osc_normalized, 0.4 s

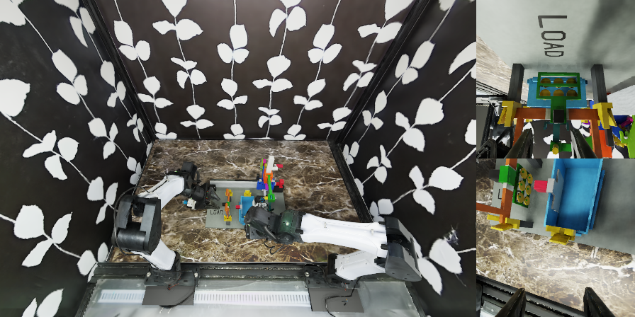R 142 -3 130, 33 34 -88, 16 -94 -30, 51. L 260 149 108, -1 -72 -69, 100 0 -2, 34. Camera -124 59 883, 63 0 -77, 1 -100 1

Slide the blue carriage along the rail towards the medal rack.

[0.000, 0.000, 0.000, 0.000, 0.000, 0.000, -0.11, -0.001, -0.002, 0.000, 0.000, 0.000, 0.000, 0.24]
